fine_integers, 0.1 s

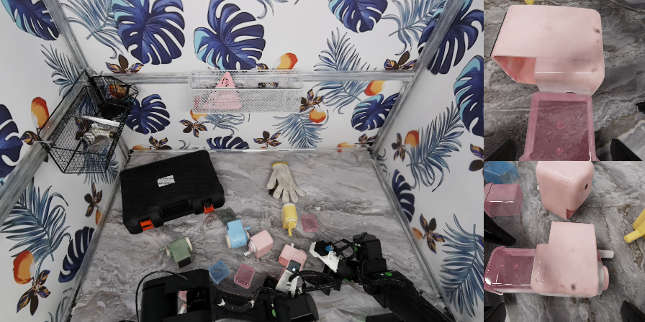R 200 -167 65, 38 72 -59, 88 -47 -1, 92. L 153 -85 25, 64 -32 -70, -46 -89 -2, 76. Camera -96 56 872, 67 -1 -74, -2 -100 0
19977,-16670,6542,-20937,-12505,-10631,9193,15341,-8518,2478,26678,-6561,11361,7579

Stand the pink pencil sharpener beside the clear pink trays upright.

19986,-16684,6555,-20942,-12502,-10645,9229,15254,-8319,1818,26725,-6822,11065,7604
